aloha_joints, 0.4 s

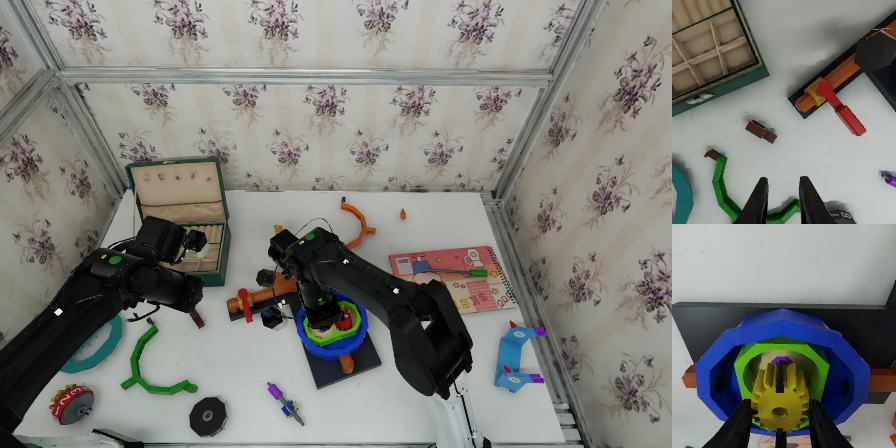R joints 43 118 101 -76 4 -66, 281 -45 94, 2 -8 -100, 94 35 -1, 39. L joints -17 77 67 -57 -1 2, 293 216 167, 38 -10 -92, -31 -95 -3, 22. Camera -113 -62 867, 65 -1 -76, 0 -100 2
[-0.304, 1.346, 1.177, -0.999, -0.015, 0.027, 0.24, 0.754, 2.066, 1.758, -1.322, 0.074, -1.152, 0.44]

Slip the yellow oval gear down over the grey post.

[-0.304, 1.346, 1.177, -0.999, -0.015, 0.027, 0.24, 0.754, 2.075, 1.723, -1.280, 0.074, -1.148, 0.00]
